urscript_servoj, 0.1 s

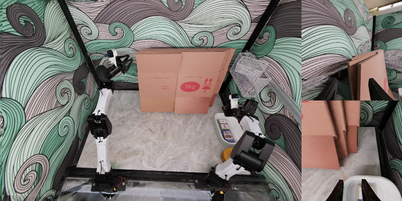R joints -34 94 66 -16 -30 -20, 412 -480 172, 80 6 -59, 2 -100 -7, 29. L joints 0 138 140 32 53 -30, 600 163 466, 48 -80 35, -86 -51 3, 50. Camera -110 38 911, 64 0 -77, -2 -100 -2
servoj([-0.5925, 1.6373, 1.1540, -0.2824, -0.5153, -0.3520]) # right
rq_move(175) # right
servoj([-0.0016, 2.4099, 2.4485, 0.5629, 0.9235, -0.5298]) # left
rq_move(114) # left

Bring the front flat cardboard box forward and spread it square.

servoj([-0.5581, 1.6069, 1.0857, 0.0286, -0.6588, -0.2423]) # right
rq_move(195) # right
